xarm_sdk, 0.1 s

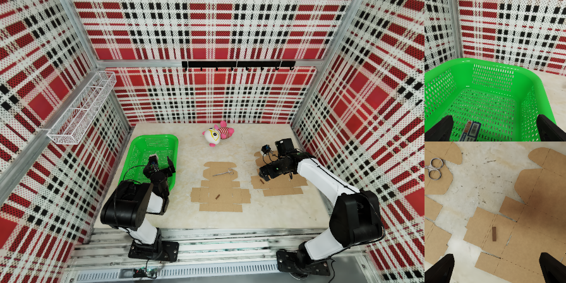R 359 -190 114, 34 21 -91, 53 -85 0, 87. L 359 358 132, 93 35 -8, 36 -93 9, 87. Camera -119 70 855, 66 3 -75, 7 -100 2
right.set_servo_cartesian([359.3, -190.2, 114.2, 179.7, -23.9, 32.4])
right.set_gripper_position(850)
left.set_servo_cartesian([358.6, 357.8, 131.9, 132.3, -83.2, 68.7])
left.set_gripper_position(850)

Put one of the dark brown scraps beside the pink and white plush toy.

right.set_servo_cartesian([358.6, -186.6, 117.5, 180.1, -23.4, 33.3])
left.set_servo_cartesian([358.6, 357.8, 132.0, 132.2, -83.2, 68.9])
